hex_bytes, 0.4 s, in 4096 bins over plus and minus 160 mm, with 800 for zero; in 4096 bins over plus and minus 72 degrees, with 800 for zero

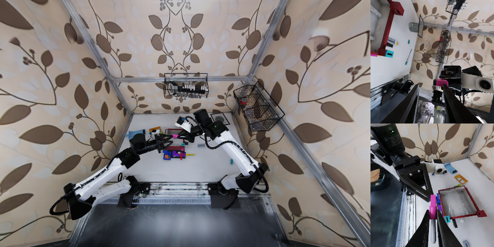R -45 549 360, -84 54 8, 19 14 97, 13. L -99 575 352, 89 17 43, 8 -97 22, 44. Camera 896, -2 77 64, 100 2 0

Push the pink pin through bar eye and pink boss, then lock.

7FE8078008017FB7F9FFF8007E26FC8087F7803889
